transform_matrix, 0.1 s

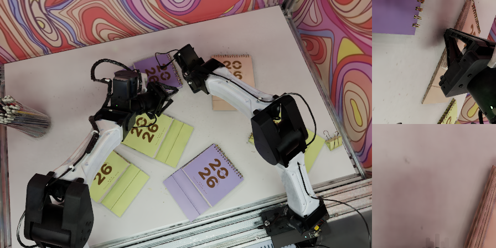R 525 -166 15, 45 -28 -85, 15 -91 38, 0. L 450 -30 88, 27 -79 -55, 29 -48 83, 49. Camera 142 4 790, 28 -7 -96, -25 -97 0
right matrix: 0.879 0.150 0.453 0.525 0.300 -0.912 -0.279 -0.166 0.372 0.381 -0.847 0.015; gripper: 0.000
left matrix: 0.917 0.293 0.271 0.450 0.386 -0.477 -0.789 -0.030 -0.102 0.828 -0.551 0.088; gripper: 0.049

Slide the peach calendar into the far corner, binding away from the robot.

right matrix: 0.879 0.134 0.457 0.491 0.280 -0.922 -0.268 -0.166 0.385 0.364 -0.848 0.025
left matrix: 0.917 0.295 0.270 0.450 0.386 -0.478 -0.789 -0.030 -0.104 0.828 -0.552 0.089
